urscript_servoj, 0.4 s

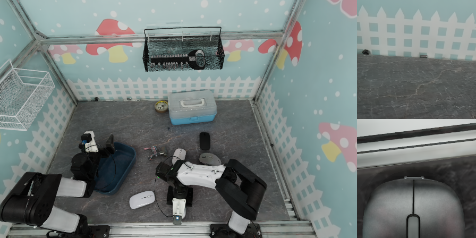R joints 57 97 54 -54 -12 -118, 108 -82 16, -24 2 -97, 11 99 -1, 55. L joints -5 88 13 71 -3 -5, 373 279 142, 100 -4 -5, -3 -100 7, 93. Camera -120 -81 888, 63 0 -78, -1 -100 -1
servoj([0.9876, 1.6946, 0.9439, -0.9436, -0.2038, -2.0563]) # right
rq_move(103) # right
servoj([-0.0911, 1.5321, 0.2282, 1.2474, -0.0486, -0.0787]) # left
rq_move(0) # left

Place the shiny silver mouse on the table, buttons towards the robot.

servoj([0.9867, 1.6812, 0.9412, -0.9545, -0.2105, -2.0518]) # right
rq_move(119) # right
